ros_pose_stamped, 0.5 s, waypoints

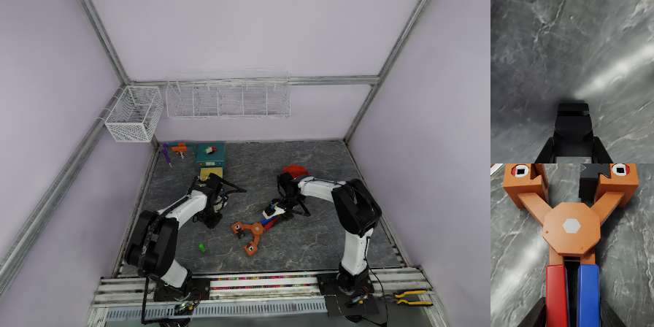R 244 -47 28, -35 61 -71, 87 50 0, 40. L 238 216 35, -2 2 -100, -60 -80 0, 29. Camera -106 77 873, 63 -2 -78, -3 -100 0
right_pose: {position: {x: 0.2437, y: -0.0474, z: 0.0284}, orientation: {x: -0.465, y: -0.800, z: -0.189, w: 0.329}}
right_gripper: {position: 0.0405}
left_pose: {position: {x: 0.2380, y: 0.2158, z: 0.0347}, orientation: {x: -0.949, y: 0.315, z: 0.010, w: 0.005}}
left_gripper: {position: 0.0292}

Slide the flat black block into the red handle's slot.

right_pose: {position: {x: 0.2444, y: -0.0481, z: 0.0266}, orientation: {x: -0.468, y: -0.804, z: -0.181, w: 0.318}}
right_gripper: {position: 0.0000}
left_pose: {position: {x: 0.2400, y: 0.2091, z: 0.0578}, orientation: {x: -0.940, y: 0.341, z: 0.008, w: 0.004}}
left_gripper: {position: 0.0177}
